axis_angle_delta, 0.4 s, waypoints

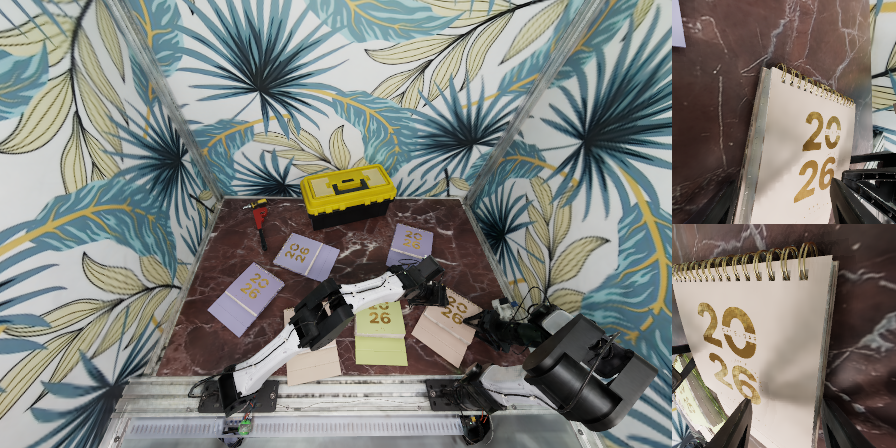R 168 -376 27, 35 44 -83, -54 -63 -56, 51. L 246 -282 35, -3 -69 -72, -28 -69 67, 68. Camera -35 58 797, 62 -2 -78, -1 -100 1

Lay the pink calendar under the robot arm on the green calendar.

right position: 0.9 1.2 4.3; rotation: 0.72 -0.69 0.09 4.9
left position: -2.3 -1.3 3.1; rotation: -0.53 0.28 -0.80 5.1; gripper: 6.9
